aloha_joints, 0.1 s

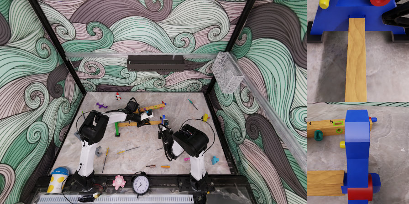R joints 39 112 23 67 33 11, 357 -139 53, 95 6 -30, 7 -100 2, 14. L joints -27 127 82 -13 41 45, 389 -30 47, 5 -78 -63, -100 -7 1, 16. Camera -134 -53 896, 65 -1 -76, 0 -100 1
[-0.476, 2.210, 1.430, -0.221, 0.724, 0.786, 0.17, 0.672, 1.957, 0.400, 1.170, 0.575, 0.197, 0.15]

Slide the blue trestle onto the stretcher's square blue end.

[-0.476, 2.210, 1.430, -0.220, 0.723, 0.785, 0.00, 0.700, 1.962, 0.418, 1.148, 0.604, 0.211, 0.00]
